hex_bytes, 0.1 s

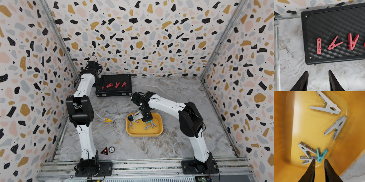R 73 812 422, 4 100 2, -31 -1 95, 17. L -262 724 658, -2 88 47, 100 4 -2, 41. Camera 879, 1 77 64, 100 -2 0

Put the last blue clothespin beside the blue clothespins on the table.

8018048398197EB806CEA8008008008008008008CF
